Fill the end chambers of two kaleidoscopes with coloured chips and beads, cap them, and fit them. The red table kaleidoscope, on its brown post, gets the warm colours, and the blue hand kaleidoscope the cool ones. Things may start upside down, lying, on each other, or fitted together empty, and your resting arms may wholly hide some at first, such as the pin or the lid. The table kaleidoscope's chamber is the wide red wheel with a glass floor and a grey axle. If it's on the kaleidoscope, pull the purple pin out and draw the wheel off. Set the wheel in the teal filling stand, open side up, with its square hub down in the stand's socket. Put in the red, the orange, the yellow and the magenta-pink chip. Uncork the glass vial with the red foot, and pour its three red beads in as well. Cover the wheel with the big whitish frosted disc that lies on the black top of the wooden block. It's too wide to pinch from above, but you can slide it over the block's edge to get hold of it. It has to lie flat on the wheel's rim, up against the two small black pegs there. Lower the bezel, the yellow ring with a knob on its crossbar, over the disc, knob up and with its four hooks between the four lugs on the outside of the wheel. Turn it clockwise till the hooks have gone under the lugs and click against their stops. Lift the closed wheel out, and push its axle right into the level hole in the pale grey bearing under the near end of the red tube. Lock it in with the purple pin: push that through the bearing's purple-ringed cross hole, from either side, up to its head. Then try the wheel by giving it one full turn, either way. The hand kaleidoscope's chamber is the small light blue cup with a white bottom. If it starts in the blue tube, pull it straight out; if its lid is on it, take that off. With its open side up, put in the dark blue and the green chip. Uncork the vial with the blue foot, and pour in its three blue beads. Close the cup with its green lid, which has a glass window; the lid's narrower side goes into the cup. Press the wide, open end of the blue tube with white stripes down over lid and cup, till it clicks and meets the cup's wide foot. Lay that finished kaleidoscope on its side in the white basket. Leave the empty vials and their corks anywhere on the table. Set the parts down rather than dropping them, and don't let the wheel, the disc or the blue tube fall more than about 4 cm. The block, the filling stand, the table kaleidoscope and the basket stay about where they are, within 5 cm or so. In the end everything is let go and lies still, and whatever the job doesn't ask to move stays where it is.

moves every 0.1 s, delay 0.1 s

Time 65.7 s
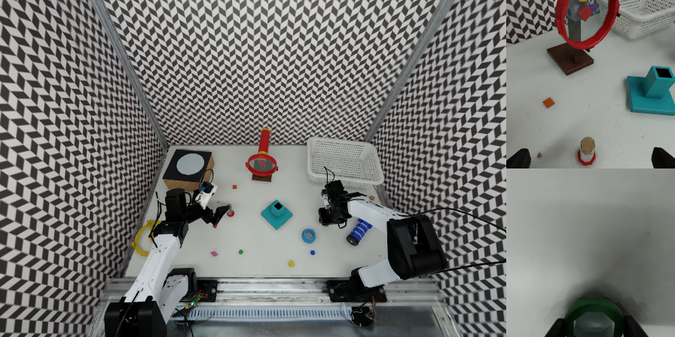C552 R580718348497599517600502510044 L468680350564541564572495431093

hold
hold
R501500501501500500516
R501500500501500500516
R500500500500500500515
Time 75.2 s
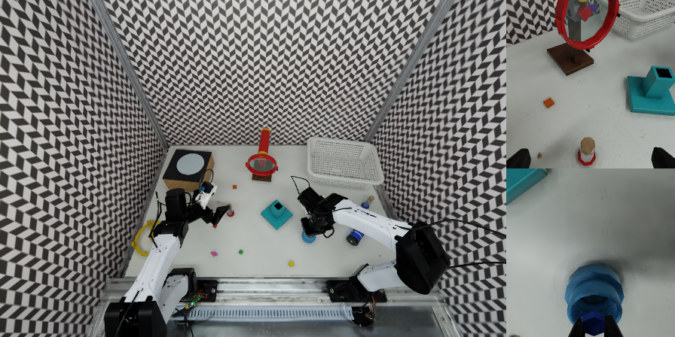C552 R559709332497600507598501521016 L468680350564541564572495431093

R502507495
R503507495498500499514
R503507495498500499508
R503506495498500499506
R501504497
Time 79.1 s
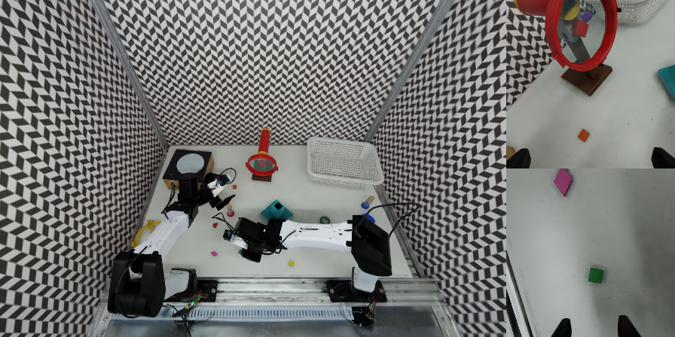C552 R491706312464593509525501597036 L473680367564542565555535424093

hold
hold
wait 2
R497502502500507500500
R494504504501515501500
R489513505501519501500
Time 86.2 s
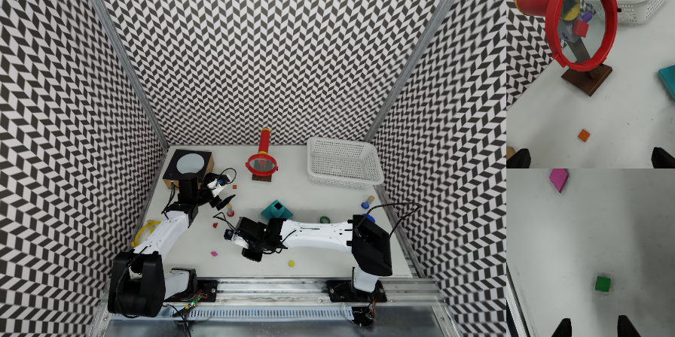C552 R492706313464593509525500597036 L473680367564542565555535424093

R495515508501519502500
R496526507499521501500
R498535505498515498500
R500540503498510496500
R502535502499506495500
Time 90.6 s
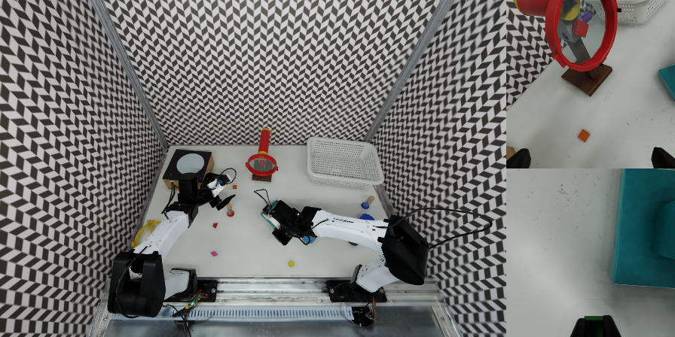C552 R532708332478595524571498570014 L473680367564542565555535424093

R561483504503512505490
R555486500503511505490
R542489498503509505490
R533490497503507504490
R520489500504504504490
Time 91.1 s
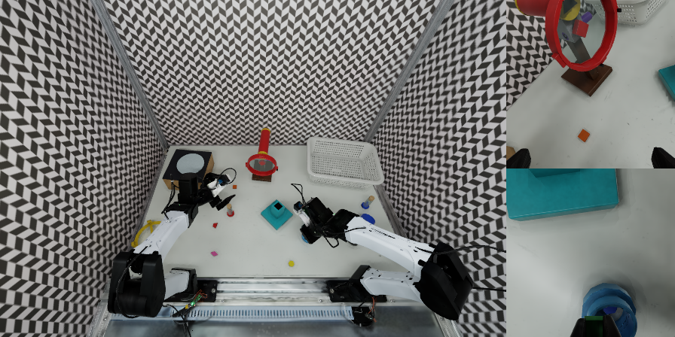C552 R554707332482594529583498556014 L473680367564542565555535424093

R512489501504502504490
R504489502504500505490
R500488503504499505490
R497487504504498505490
R496487504504498505490
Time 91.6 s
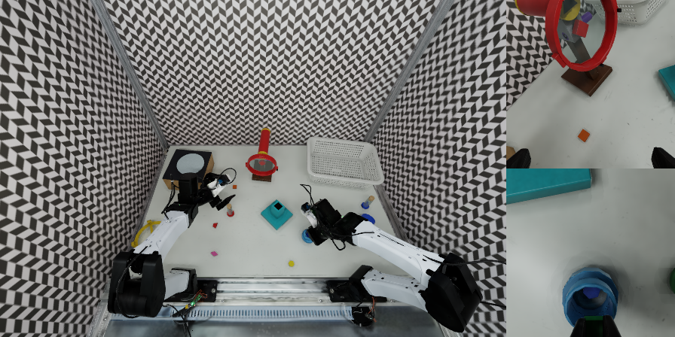C552 R559707330484594529585498553014 L473680367564542565555535424093

R496487504504498505490
R496487504504499505490
R497488504504499504490
R497492503503499503490
R498495503
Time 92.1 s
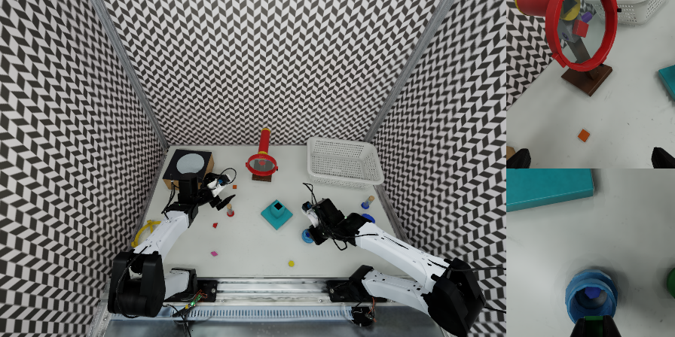C552 R559705331480593531584500554014 L473680367564542565555535424093

R498497502
R498497502
R499497503
R498497503
R498498502
R498498502
R499498502
R499498502
R499498502
R499498502
R499499501
hold
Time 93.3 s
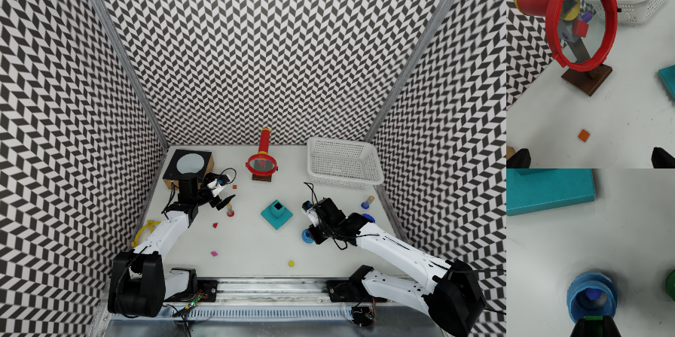C552 R558704331479592532584500554014 L473680367564542565555535424093

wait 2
R498503502
R496507505502501502490
R497515504501501501490
R499524500
R503529495496501498490
R505528493495501498490
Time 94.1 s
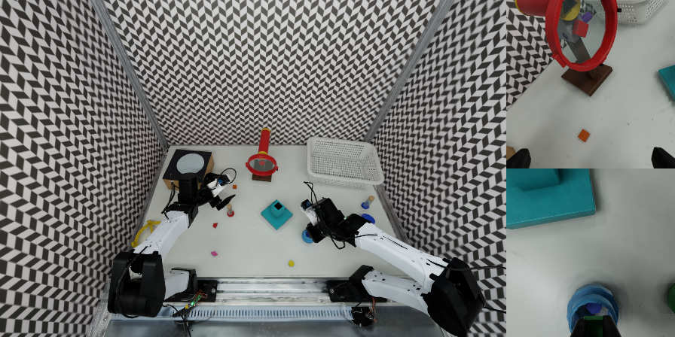C552 R557707333477591535584500554014 L473680367564542565555535424093

R503519495497501498490
R503514495
R503512494497500499490
R504512493497501499490
R504512493496501498514
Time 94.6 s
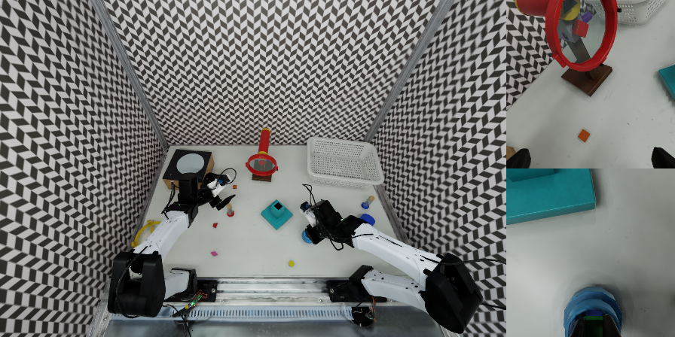C552 R557709334477591535584500554014 L473680367564542565555535424093

R504512492496500498508
R504509494497500498506
R503507495
R501503497
hold
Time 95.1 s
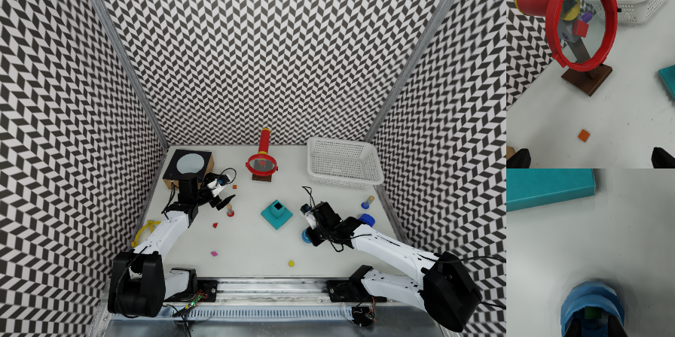C552 R558712332479592533585500553021 L473680367564542565555535424093

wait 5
R502492497498500499500
R505485494497500498500
R515472504500507499500
R525461516504513501500
R546463528507524502507
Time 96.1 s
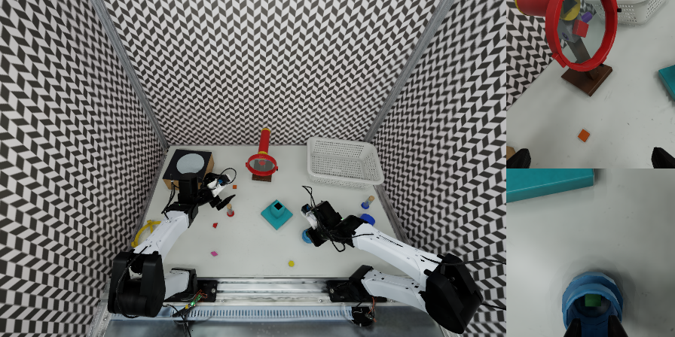C552 R561707332481593532587500550021 L473680367564542565555535424093

R563471533507531501507
R572479533506534499509
R574480533506535499505
R573477535508534498507
R575477537508535498505
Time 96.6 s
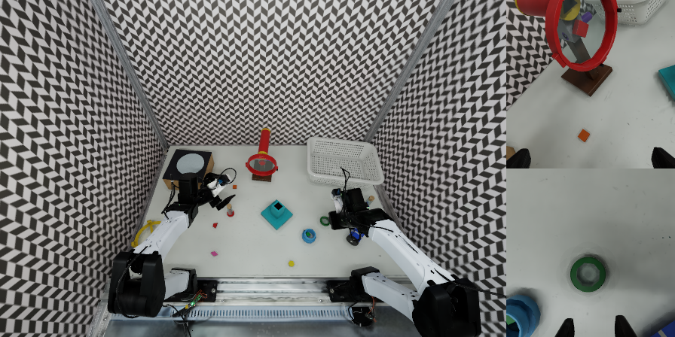C552 R589700344499590543600499504034 L473680367564542565555535424093

R575477537509535498508
R576475538509536498506
R570475536510534498507
R564476534509532498500
R552479528509526498500
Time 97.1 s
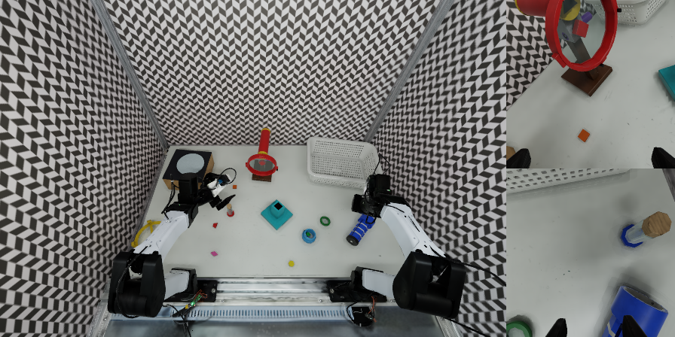C552 R616695355519588543592500460045 L473680367564542565555535424093

R545481523508522498500
R533484517507516498500
R526485513506512497500
R517487509505508497500
R513488507504505497500
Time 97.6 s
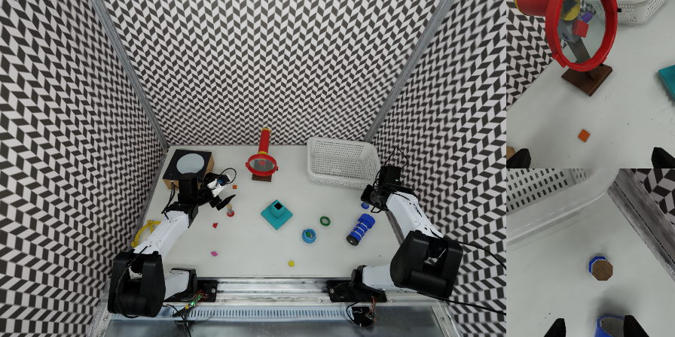C552 R626693360526587542583502444045 L473680367564542565555535424093

R512488506504504497500
R512488507503503497500
R511489506503503497500
R511489506503503497500
R509491504503503497500
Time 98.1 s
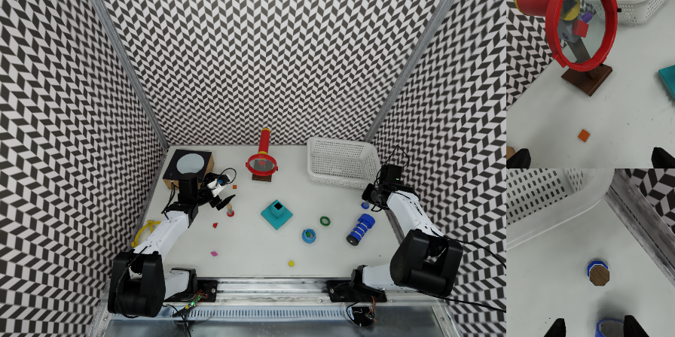C552 R627692361528586542582502442045 L473680367564542565555535424093

R505494503502502498500
R503497502
R501498501
hold
hold
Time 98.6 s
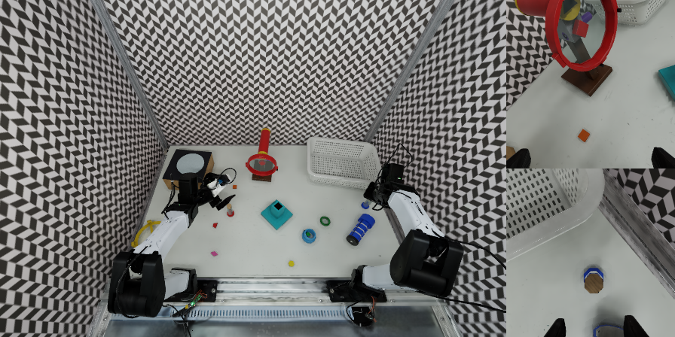C552 R629691362531585543581501441045 L473680367564542565555535424093

hold
R503503507502499500500
R506507514504499499500
R509520516502498500500
R509532516499498501500
R507534510498497501500
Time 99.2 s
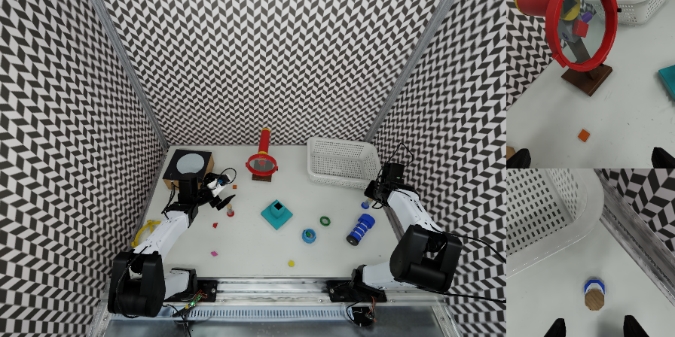C552 R632693366532583545580502439045 L473680367564542565555535424093

R503530506497497501500
R499520502498497501500
R497515501499497501500
R496512499499497501500
R495512497498497502500
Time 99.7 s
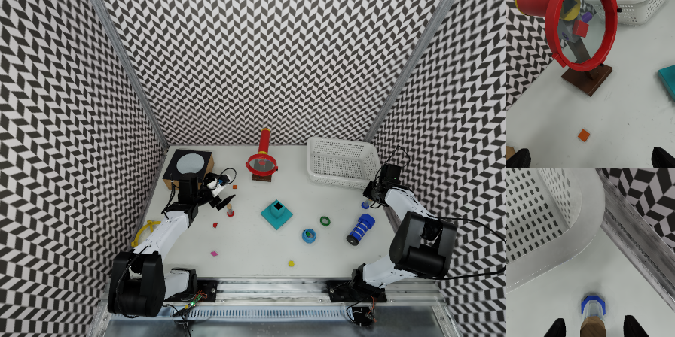C552 R635699369533583545579502439045 L473680367564542565555535424093

R495512495497497502500
R495513495496497502500
R494513495496497502500
R494513495496497502500
R495511495497497502500
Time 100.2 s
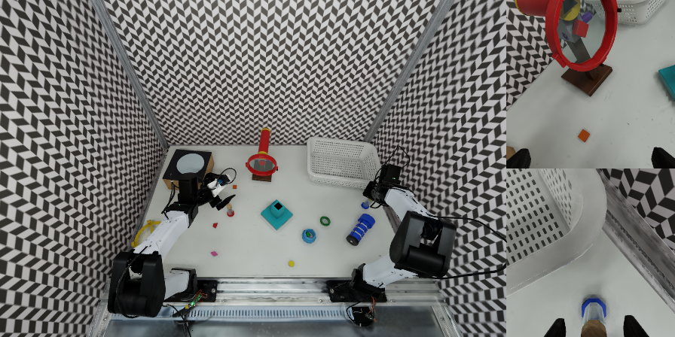C552 R634700369532584544580501440045 L473680367564542565555535424093

R496507496498498501500
R497504498499499501460
R499501499500499500460
R500500500500500500476
R500500500500500500482
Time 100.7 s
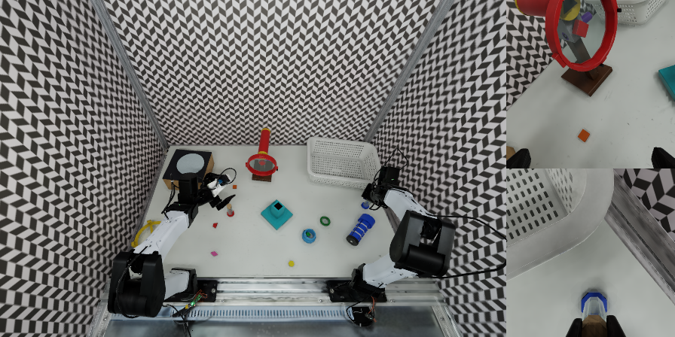C552 R633702368530585543581501442019 L473680367564542565555535424093

R500500500500500500482
R500500500500500500482
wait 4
R499493497499500501490
R498486495498500501490
R495478496498499502490
R492471497499497502490
R470460504503486500490
R448453510506475498490
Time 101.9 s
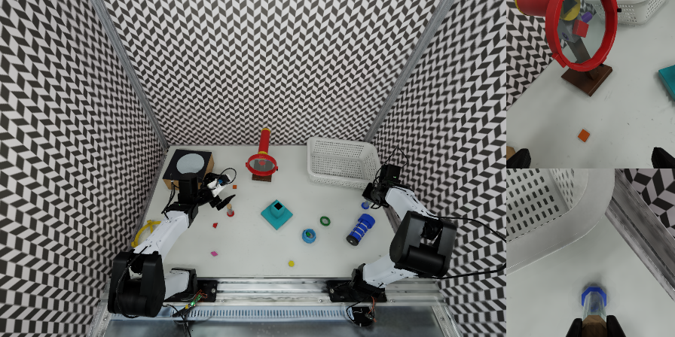C552 R632699367528587541582501443019 L473680367564542565555535424093

R433465514508467497490
R429481517509464497490
R441516510505469498490
R449545503502473498490
R465553500500481499490
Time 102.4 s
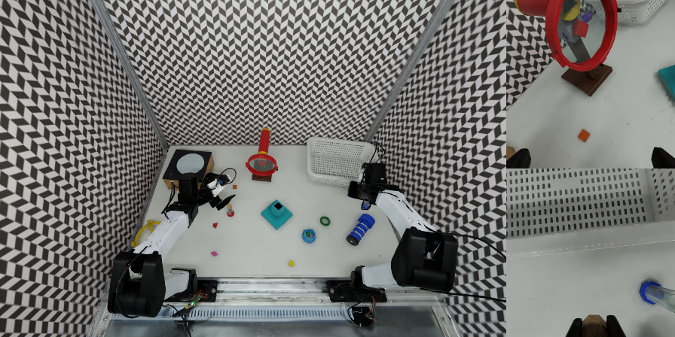C552 R607699369509584553598501480019 L473680367564542565555535424093

R476551503501487499490
R488533507503493499490
R493520509504496499490
R495504511506497500490
R496500509505498500490
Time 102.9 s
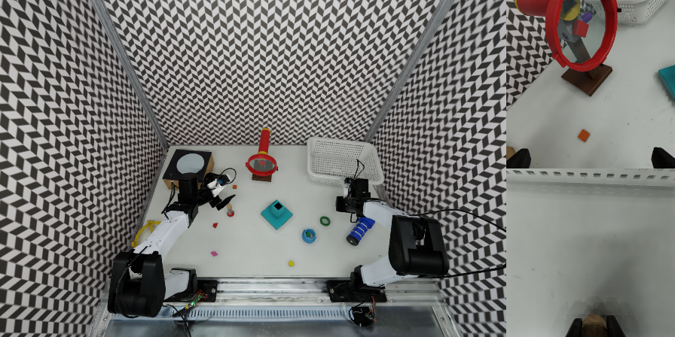C552 R602715368505586551599500490019 L473680367564542565555535424093

R495500505502498500490
R495500503
R495500502
R495500502
R496500502
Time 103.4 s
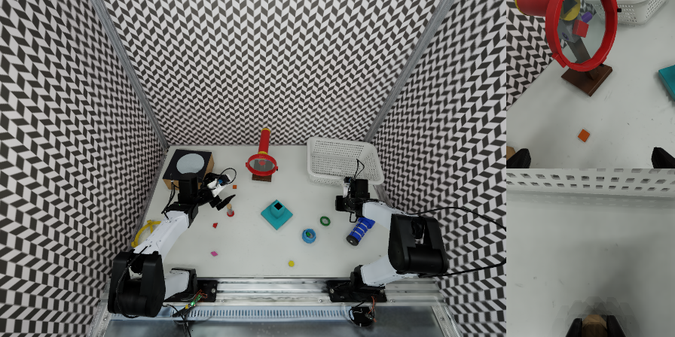C552 R602715368504585552600501491019 L473680367564542565555535424093

R497500501
hold
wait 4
R500500500500500500520
R500500500500500500520
R500500499500500500517
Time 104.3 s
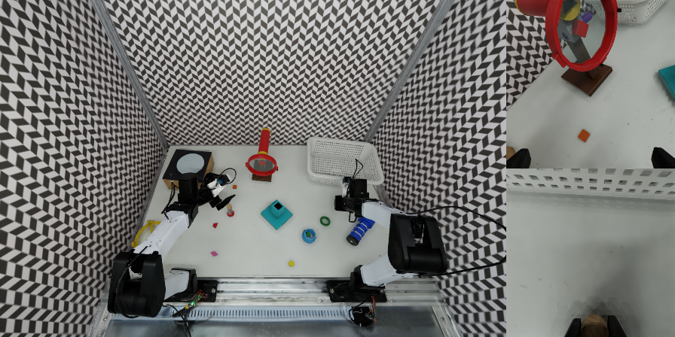C552 R601716369504585552600501492029 L473680367564542565555535424093

R501498500
R502497501
R501497501
R501493492499500500500
R501489483496501500500
R507475478498504499500
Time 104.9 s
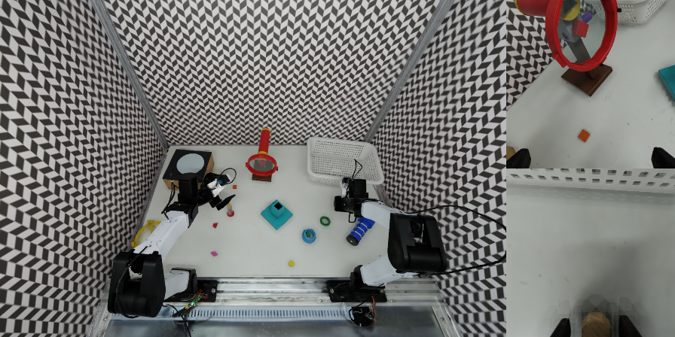C552 R601716368503586551600501492038 L473680367564542565555535424093

R513463478500507498500
R534460483502519498506
R554463488502530498506
R564470492502536499508
R562475493502536499505
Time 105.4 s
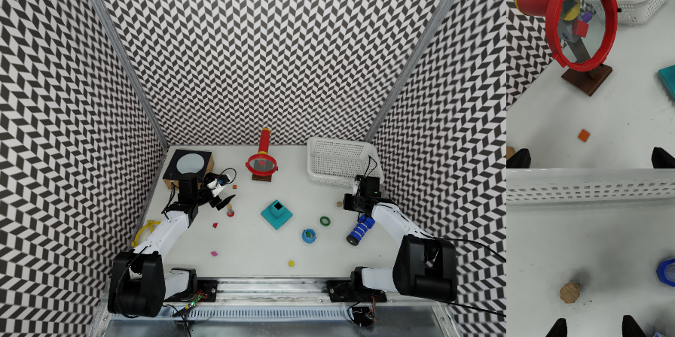C552 R612702362515585551596500472045 L473680367564542565555535424093

R550479494502531500505
R541481496502526500500
R530487497502520500500
R523493497501515500500
R515497496500511499500
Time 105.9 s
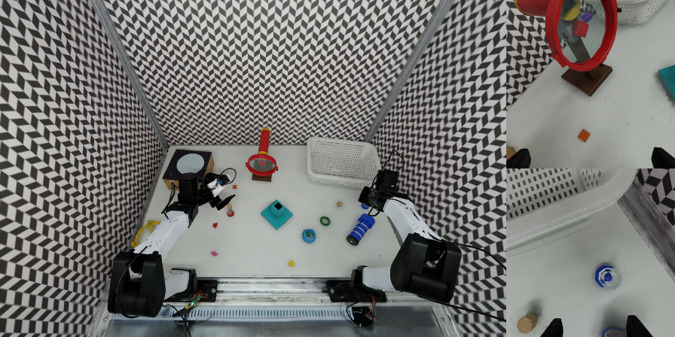C552 R625695361528583548585502447049 L473680367564542565555535424093

R511497497500508499500
R509496499500506499500
R509496500500505499500
R509496500501504498500
R508497500501504498500
